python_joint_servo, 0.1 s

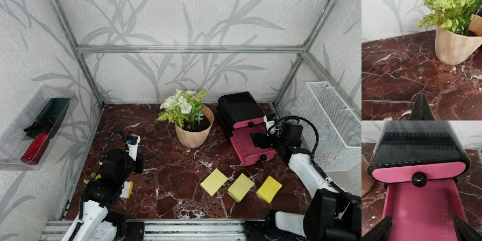R joints -10 73 44 -9 -17 -11, 374 -320 173, 79 16 -59, 17 -98 -5, 81. L joints -15 36 28 -17 2 0, 264 224 208, 86 -27 -43, -30 -95 1, 0. Camera -131 57 882, 64 0 -77, 0 -100 0
right.servo_j([-0.172, 1.280, 0.769, -0.165, -0.305, -0.193])
right.gripper.move(0.081)
left.servo_j([-0.265, 0.636, 0.488, -0.302, 0.029, 0.001])
left.gripper.move(0.000)

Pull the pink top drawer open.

right.servo_j([-0.177, 1.331, 0.761, -0.032, -0.358, -0.235])
